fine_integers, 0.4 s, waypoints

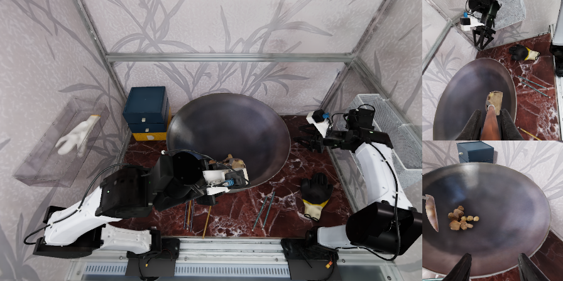R 347 -256 307, 53 73 -44, 83 -55 9, 50. L 112 33 439, 49 -75 -44, -82 -21 -53, 19. Camera -117 70 881, 60 1 -80, 1 -100 -1
34732,-25647,30736,-20312,-11717,-13393,5008,11159,3310,43914,17259,-18380,15375,1887

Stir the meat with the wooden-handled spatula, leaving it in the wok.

35013,-26373,30125,-20242,-10976,-12641,5006,12075,2821,43810,17704,-18121,15878,0
